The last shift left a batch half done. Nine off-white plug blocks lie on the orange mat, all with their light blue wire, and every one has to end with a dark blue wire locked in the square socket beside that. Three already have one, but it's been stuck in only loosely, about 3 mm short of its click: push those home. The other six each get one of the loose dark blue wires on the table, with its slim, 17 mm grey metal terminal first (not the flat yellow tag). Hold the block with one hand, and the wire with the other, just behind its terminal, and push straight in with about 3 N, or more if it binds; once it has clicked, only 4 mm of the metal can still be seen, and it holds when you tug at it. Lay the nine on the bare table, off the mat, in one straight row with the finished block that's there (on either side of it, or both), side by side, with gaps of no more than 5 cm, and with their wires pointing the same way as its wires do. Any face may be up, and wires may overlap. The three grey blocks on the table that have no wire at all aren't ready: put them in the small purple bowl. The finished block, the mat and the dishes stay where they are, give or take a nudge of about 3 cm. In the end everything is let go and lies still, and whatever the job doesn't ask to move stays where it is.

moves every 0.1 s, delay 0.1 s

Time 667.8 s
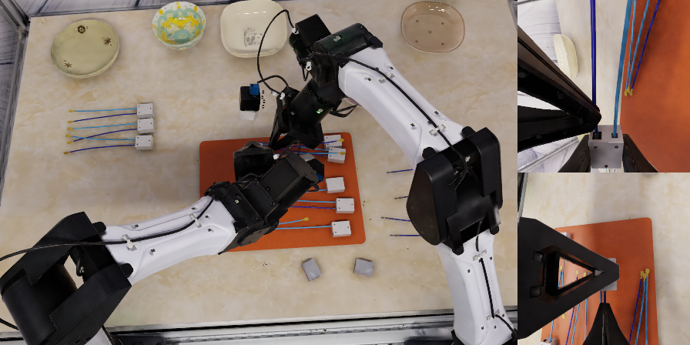C568 R499691338444579474493527596002 L490695338491557582502582443024

R498498500501499502510 L502499500
R496496501501500503500 L504500500
R504484505501499504500 L506500500499501497490
R512472508501499504500 L507499500499502496490
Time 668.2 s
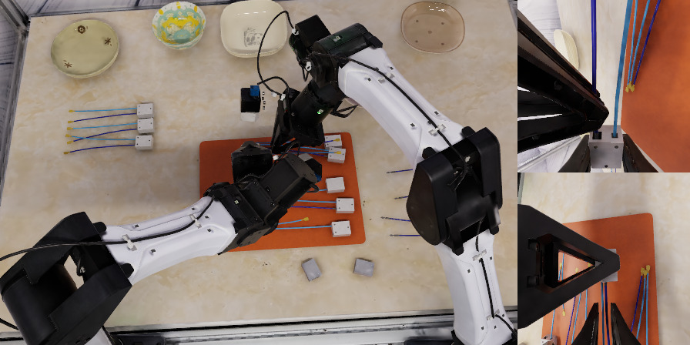C568 R500691338446580474493527596013 L488695338489556582501583444024

R515468510501499504500 L507499500499502496490
R526483505502499504511 L503499500498498491490
R534504495500498502511 L500499500496495487490
R537512490501497502506 L496499501496492484490
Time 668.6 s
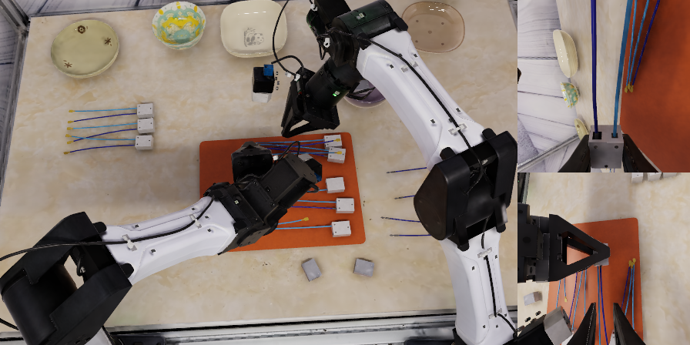C568 R507684341445580476494525597020 L488695338489557582504582443024

R537500497508497504500 L492498501495490483490
R536490503514496506500 L491496500495489481490
R534489504515496507500 L491495499495490481490
R534496503514496506500 L490495498494489482490
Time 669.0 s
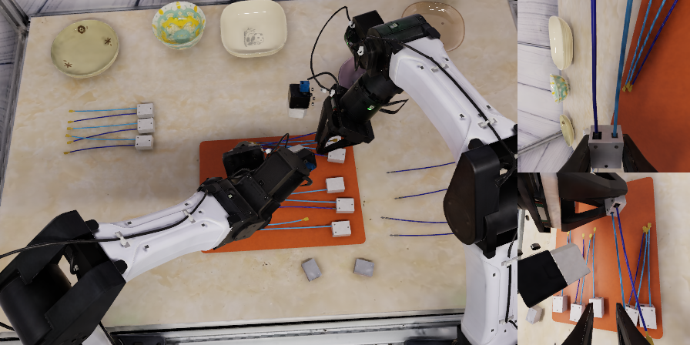C568 R522689337447581474495527596023 L486696338490561579521579442024

R535503502513496505500 L490497497494489482490
R534505502512495505500 L490498497494489483490
R533508503513495505500 L491498497494488483490
R532511504513495505500 L490498497494488483490
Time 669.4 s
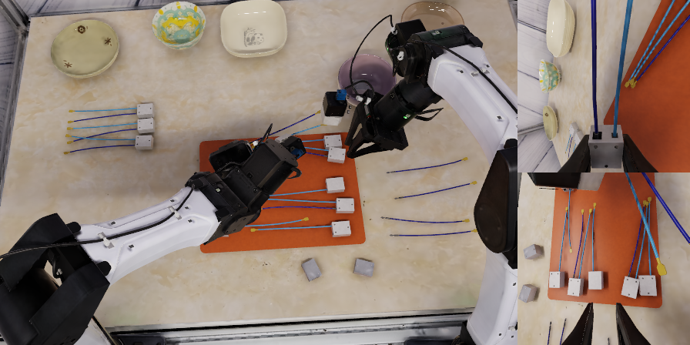C568 R535692336446582479494522597023 L482696338490565575539572443024

R530513503513496504500 L490498497494488483490
R530515504513496504500 L490497498494488483490
R531515504513496504500 L490497497494487483490
R530515505513496503500 L490498497493487484490
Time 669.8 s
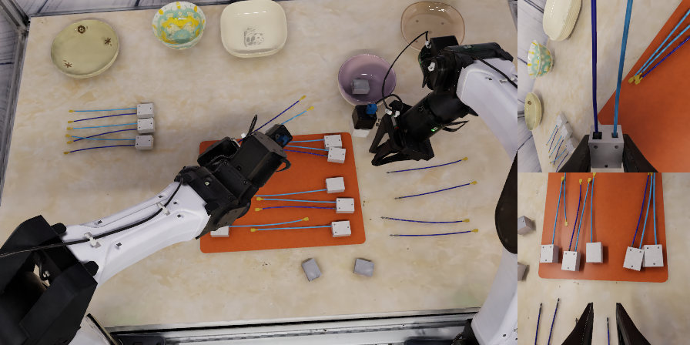C568 R547698334446582482493517598023 L479696338490569571556563446024

R531515504513496503500 L491498496493487484490
R532516504513496503500 L491497497494487484490
R531516504513496503500 L492495498495487484490
R520509506511496503500 L491494499494485482490
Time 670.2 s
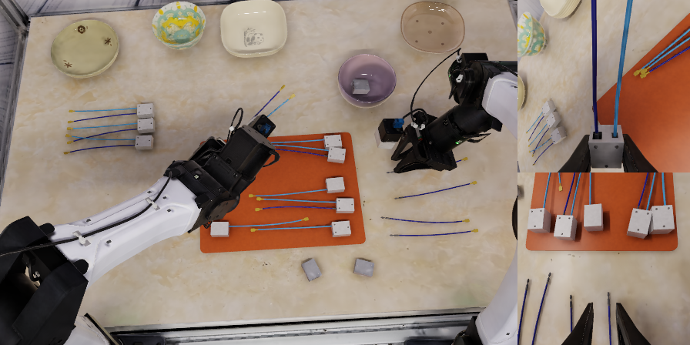C568 R559705333445583486492511599023 L475697338490574566571552452024

R507503506509496503500 L489494498493482481490
R498499506507496503500 L488494498493480480490
R495498504505497503500 L488493499493479479490
R495498503504498503500 L490491500493478479490
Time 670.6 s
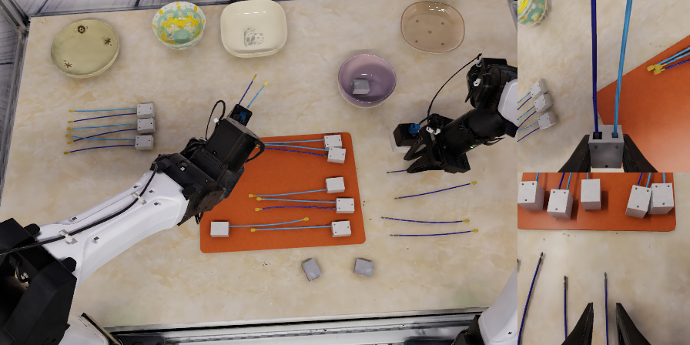C568 R564707334445583490491506599023 L469698337490580559585538464024

R494498503504498503500 L490489501493478479490
R495498502503499503500 L491489500493477479490
R495497502502499503500 L490490499493477480490
R495496502 L490490499493477481490
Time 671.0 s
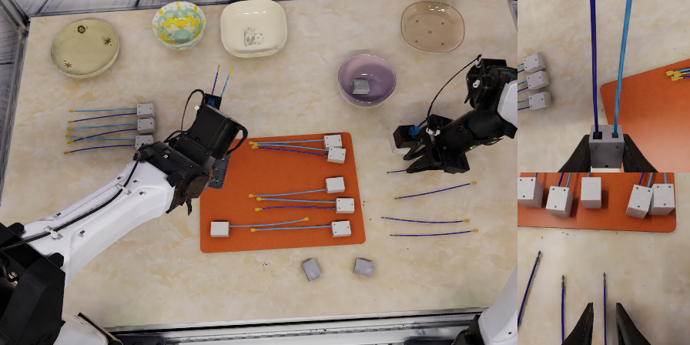C568 R564708335445583491489504599023 L464698337491585552597520484024

R496496502 L490490499493477482490
R498497501 L490490499493476482490
R499497501 L489491499493476483490
R500498501 L489491498493475484490
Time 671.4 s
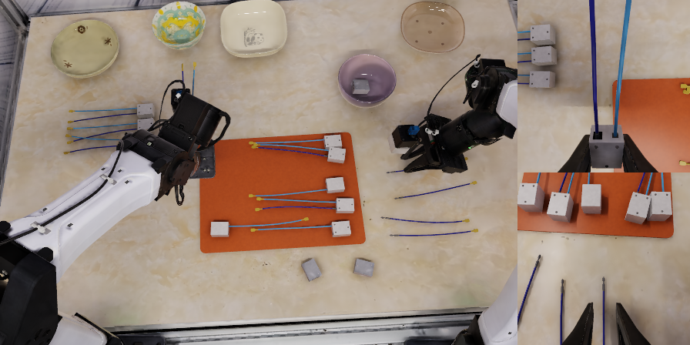C568 R562707335443582491489503599023 L459698337492589544600505507024

R501498501 L489492498493475485490
R501498501 L489492498492475485490
R501498501 L488494498492475486490
R501498501 L487495498491475487490
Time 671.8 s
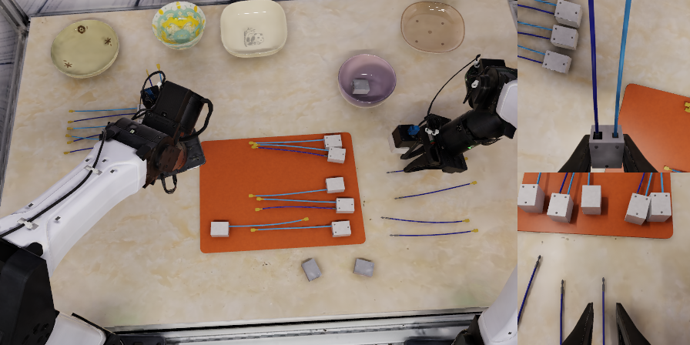C568 R562707335443582491489503599023 L455697336494592538594493533024

L488498496490475488490
L488500496490474488490
L487501495489474489490
L487501495489474490490
